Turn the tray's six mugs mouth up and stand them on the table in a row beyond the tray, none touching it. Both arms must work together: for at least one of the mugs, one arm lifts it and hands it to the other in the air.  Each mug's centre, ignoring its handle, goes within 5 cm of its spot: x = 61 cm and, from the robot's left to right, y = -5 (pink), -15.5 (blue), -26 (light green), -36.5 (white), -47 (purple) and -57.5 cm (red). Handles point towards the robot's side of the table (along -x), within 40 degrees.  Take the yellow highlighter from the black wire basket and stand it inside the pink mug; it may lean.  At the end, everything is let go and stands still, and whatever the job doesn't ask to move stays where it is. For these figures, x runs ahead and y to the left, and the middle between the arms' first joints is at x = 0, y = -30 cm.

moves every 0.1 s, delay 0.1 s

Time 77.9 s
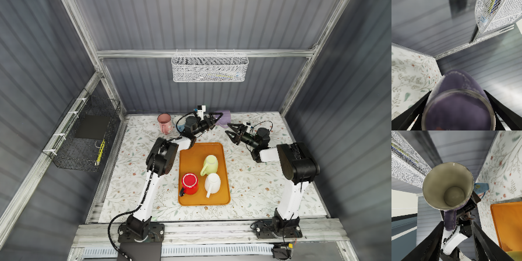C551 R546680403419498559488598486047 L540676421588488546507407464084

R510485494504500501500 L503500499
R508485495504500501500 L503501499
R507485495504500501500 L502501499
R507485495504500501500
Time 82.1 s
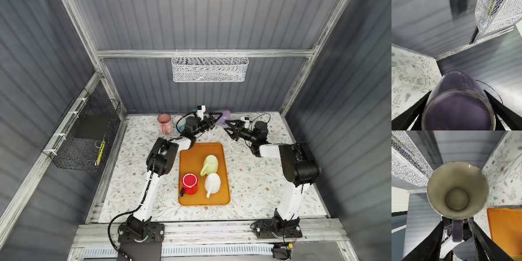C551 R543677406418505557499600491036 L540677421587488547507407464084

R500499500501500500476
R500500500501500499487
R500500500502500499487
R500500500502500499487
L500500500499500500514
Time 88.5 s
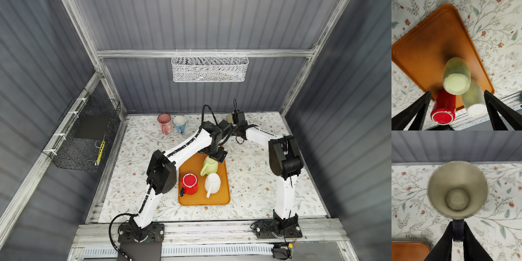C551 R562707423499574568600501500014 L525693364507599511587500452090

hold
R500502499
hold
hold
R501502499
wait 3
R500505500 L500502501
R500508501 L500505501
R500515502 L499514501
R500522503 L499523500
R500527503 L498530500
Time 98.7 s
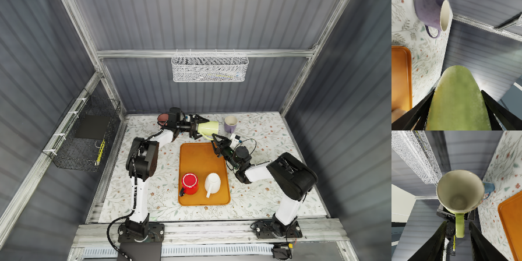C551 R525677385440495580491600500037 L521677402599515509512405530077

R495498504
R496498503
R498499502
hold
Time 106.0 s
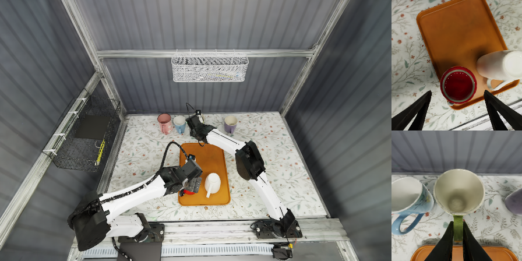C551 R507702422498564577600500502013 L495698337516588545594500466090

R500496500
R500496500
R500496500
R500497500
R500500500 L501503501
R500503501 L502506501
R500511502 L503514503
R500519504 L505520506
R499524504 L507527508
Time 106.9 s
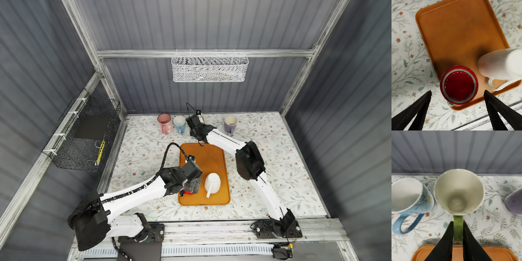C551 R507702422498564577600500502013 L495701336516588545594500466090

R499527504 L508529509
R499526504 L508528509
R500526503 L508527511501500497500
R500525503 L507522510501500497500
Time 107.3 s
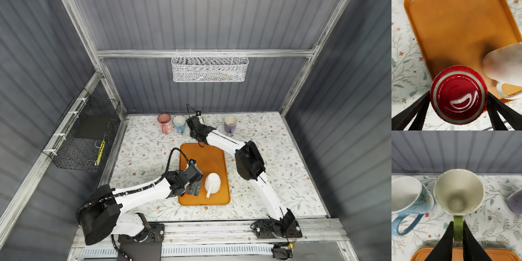C551 R507703422497563578600502502013 L496712337514589543594501466090

R500525502 L507518510502500497500
R500525502 L506510508502501497500
R501526501498500498490 L505505507
R501526501498500498531 L505502507
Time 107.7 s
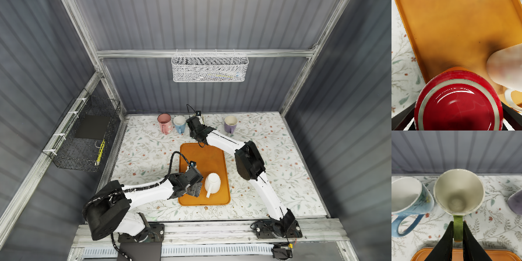C551 R507704422497562578600502502013 L496716338515588544594500467090

R502526501498500498531 L504502506
R502524497497500497523 L502502504500501500460
R504526491494500496500 L501502503499501500460
R506519481493500496500 L501501502499501500460
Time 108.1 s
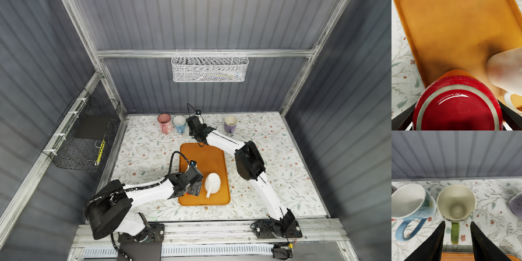C551 R506701424496559581600504502042 L497716339516588545594500467086

R507510473493500497500 L501501501499500500460
R511502467494501502500 L502497501499500500460
R513496465496502508500 L502493501
R519500465497503514508 L502478502
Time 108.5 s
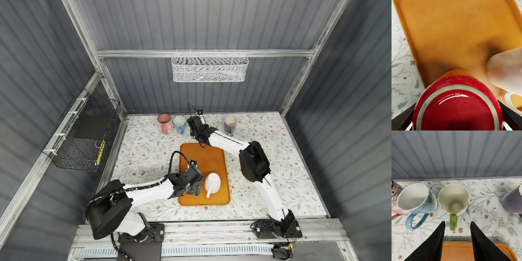C551 R509694416495558581600507501042 L497716339516588545594500466086

R520504468498504519508 L502464504500500499490
R517511473497503521505 L505454514499498495490
R514515478497502522500 L509446526501497491490
R509520483496500519500 L511450528502496489490
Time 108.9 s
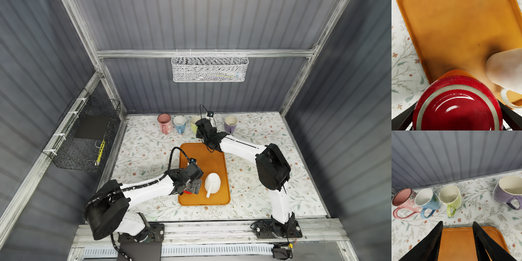C551 R516686408489553584597524497050 L496711340515590541595499468086

R510523485496500518500 L513458531501496487490
R510523485496500519500 L515467533498496485490
R509524484496499517500 L516472535497496484490
R510522484496499519500 L521472539498495481490
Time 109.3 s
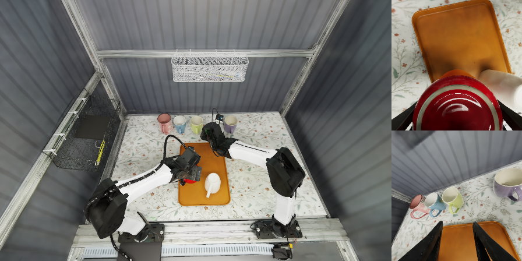C551 R521683402482547586590543495051 L498703350521589540596489475086

R510520483497498521500 L525469540499495477490
R508522486496498518500 L525469534501496479490
R507521486496497519500 L528467539502494476490
R506521485497496521500 L530465543502493474490
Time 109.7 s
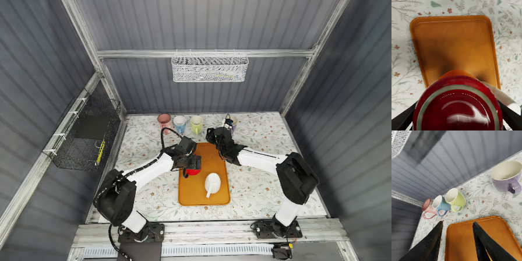C551 R526681398475539589580560496051 L500701360529589535595475483086

R505525486496496516500 L528466538503494476490
R506523486496496518500 L527463542504494475490
R505519485497495520500 L529460544503494472490
R504522486496495516500 L527461539504495476490
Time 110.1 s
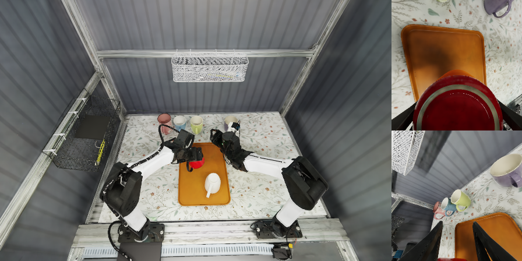C551 R531679393468530590565576498051 L504700371542584534590457494086

R504520486497494518500 L527459543505495473490
R504518485498493520500 L529456543504495471490
R503522487497494515500 L527458536505497475490
R503519487498493517500 L527455540505497473490
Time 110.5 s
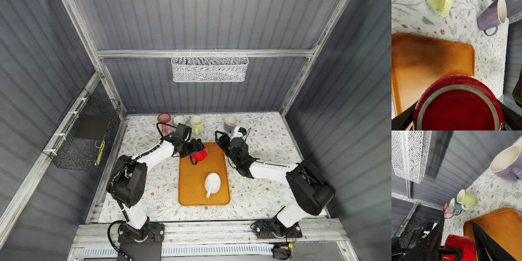C551 R535678389463520591549587501051 L507698381553577535581442504086

R501515486499492520500 L528452541504497471490
R504516483499490523500 L530448547503497467490
R503513484500489524500 L530446550503498465490
R499510487501488525500 L531444545502500464490
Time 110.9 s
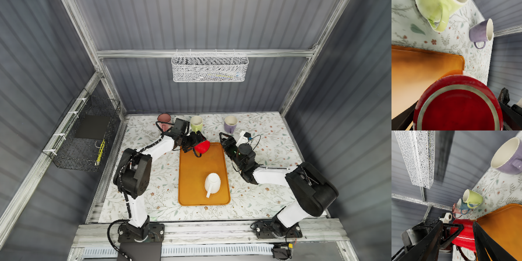C551 R538677386458509590531595506051 L510696390564569535569429512086

R496511489501487524500 L533442541502501463490
R493520492499487518500 L535439535502504463490
R492526494497488512500 L536437530501506463490
R492526495496490506500 L538435524501508465490
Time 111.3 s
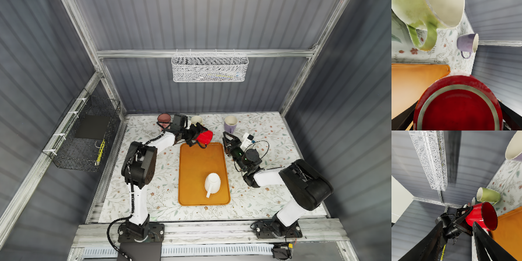C551 R539671384452489587504599515051 L517693403580550534544414524086

R492528495494492501500 L536435518502509467490
R493533496493493498500 L532437511504509472490
R494538497491494496500 L529440505505510476490
R494540498491494495500 L527442501506510480490
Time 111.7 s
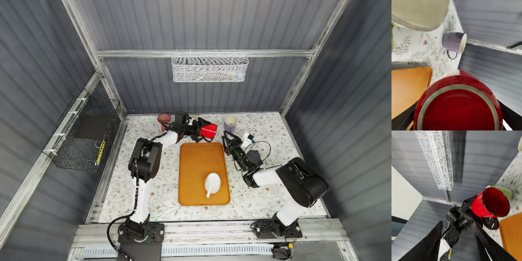C551 R539669384451483585498598519051 L523690408588536530526408530086

R494538499491495495500 L525444499507509482490
R495527500493496496500 L523447498508509484490
R497514499496498498500 L523449497508509486490
R499506500 L522451496509509487490
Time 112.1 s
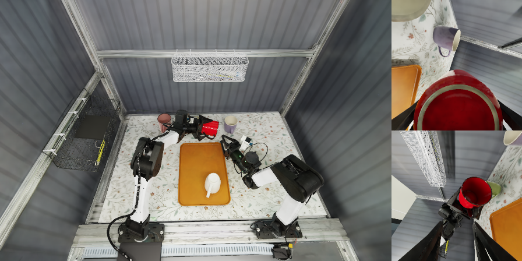C551 R537677383446490584501599512051 L526686410592527527517408534086

R500505501 L522452495509509488490
R500505501 L521453494509508488490
R500504501 L518454495510508490490
R500504501 L516456495511507491490
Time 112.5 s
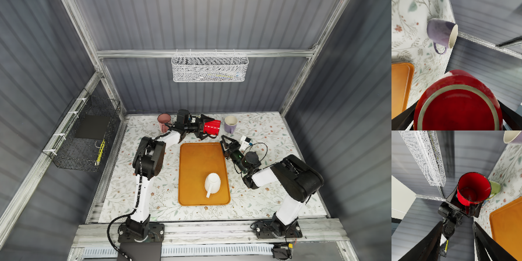C551 R537678383446491584501599511051 L529685410594523525513408536086

R501502501 L514457496511506492490
L513457496512506493490
L512458496512506493490
L512459496512506493490
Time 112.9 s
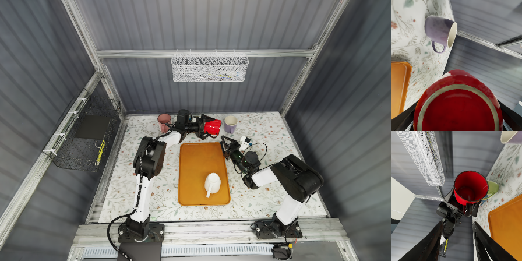C551 R537679383446492584501599510051 L530683409595521523511407536086

L511463496511505494490
L507473496508503496490
L503483498505501497490
L499489499
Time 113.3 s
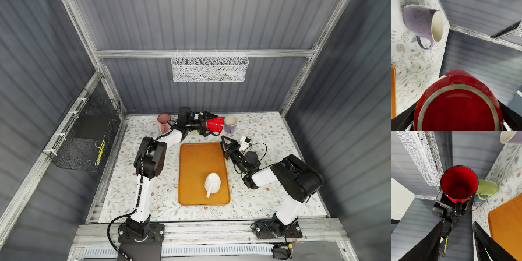C551 R537679383446493584502600510051 L533677408597515520509405528086

L497491501
L497493501
L497495500
L498495500
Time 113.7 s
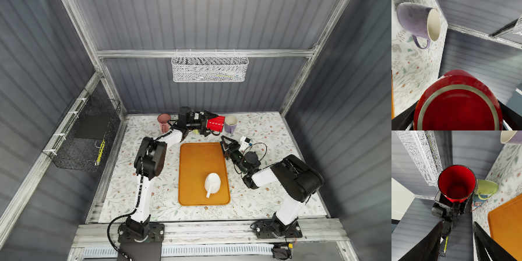C551 R537679383446493584502600510051 L533675408597513520508404527086

L498495500
L498496500
L498498500
hold
L499504500
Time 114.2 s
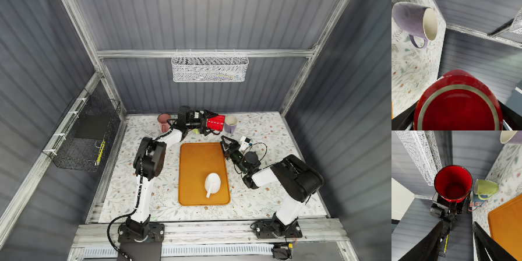C551 R537679383446493584502600510051 L533673408597512520507404526086

L500506500
L500506501
L500504501
L499503501
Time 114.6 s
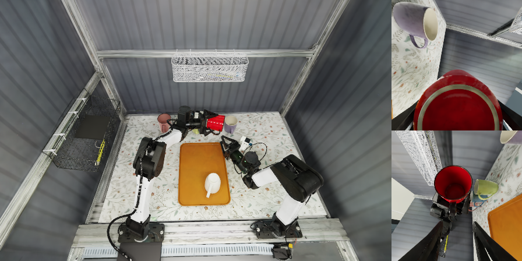C551 R537679383446493584502600510051 L533673408597513520507404526086

L500503501
L500503500
L500503500
L500503500
R497497505501500500486
R494494510500500499486
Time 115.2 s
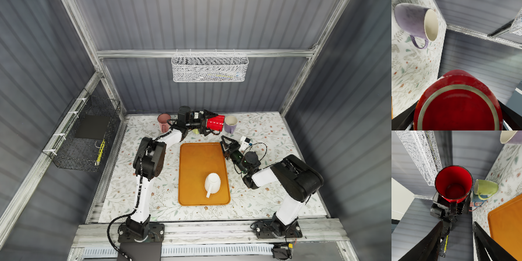C551 R537679383446493584502600510045 L533674408597513521507404526086

R491492516500500499492
R489492519
R489494518
R490500516
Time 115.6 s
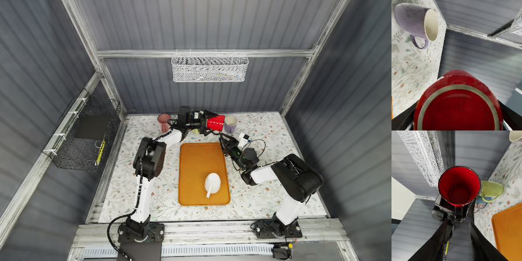C551 R535674387446490584500599512037 L533674408597513521507404526086

R491504515498500498500
R492506513498500498500
R492505512
R492504511
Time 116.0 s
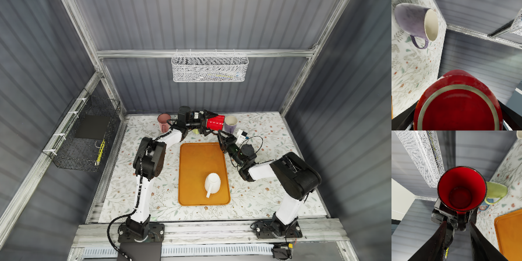C551 R533674390446491584501599511037 L533674408597513521507404526086

R492503511
R493503510
R494504507
R495504505
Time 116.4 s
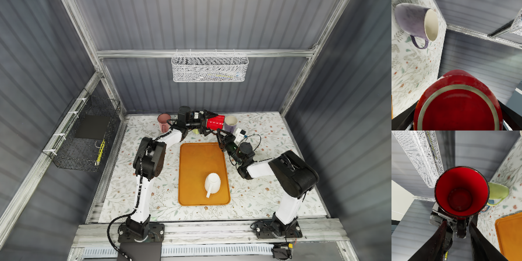C551 R532674392446492584501599511037 L533674408597513521507404526086

R496504504
R496503504
R496503504
R497503503
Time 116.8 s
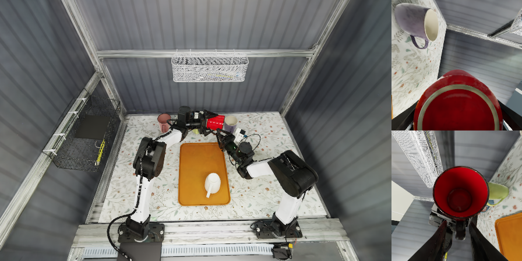C551 R531675393446492584501599510037 L533674408597513521507404526086

R498502502
hold
hold
hold
